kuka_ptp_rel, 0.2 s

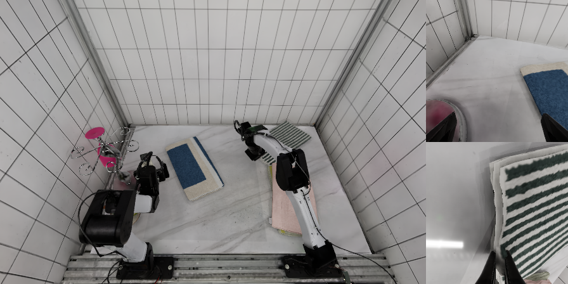R joints 21 148 130 -67 27 -9, 505 -192 20, 22 -40 -89, 43 -78 45, 9. L joints -1 91 23 46 -15 -9, 390 337 97, 90 23 -37, 27 -96 5, 91. Camera -126 63 879, 65 -1 -76, -1 -100 0

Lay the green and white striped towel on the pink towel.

R: PTP_REL {A1 -1.43, A2 -0.09, A3 5.49, A4 -4.21, A5 1.10, A6 -2.18}
R: GRIP(0.0)
